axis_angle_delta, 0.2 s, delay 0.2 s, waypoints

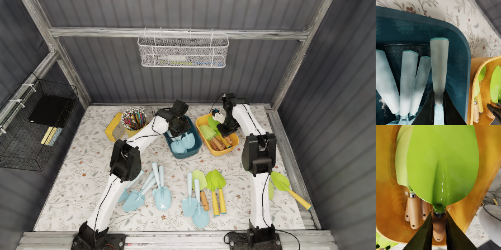R 477 -239 70, 9 5 -99, 54 -84 1, 23. L 513 -29 58, 37 -31 -88, 27 -87 42, 17. Camera -106 -40 893, 62 -1 -79, -1 -100 0

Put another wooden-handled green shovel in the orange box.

right position: 0.6 -0.9 -1.9; rotation: 0.53 0.84 0.12 0.6; gripper: 0.0
left position: -0.1 -0.5 -1.7; rotation: 0.07 0.98 0.20 1.1; gripper: 0.0
